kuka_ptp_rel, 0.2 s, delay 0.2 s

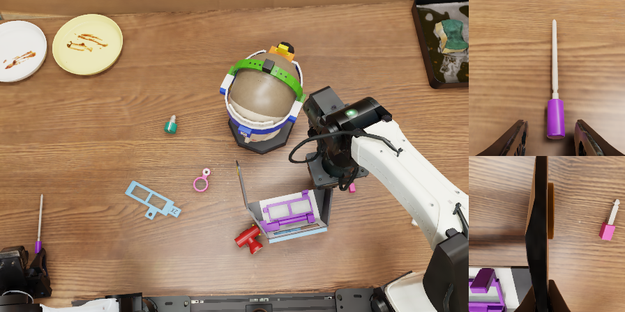R joints 23 94 71 -73 -1 14, 245 -144 109, -8 -2 -100, 17 -99 0, 5. L joints 95 103 34 -18 58 88, 126 493 19, 85 9 -53, 9 -100 -3, 34. Camera 36 34 888, 33 1 -94, -3 -100 -3

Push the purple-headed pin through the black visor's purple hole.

R: GRIP(0.0)
L: PTP_REL {A1 0.06, A2 -0.18, A3 -0.12, A4 -0.08, A5 0.00, A6 0.07}
L: GRIP(34.8)
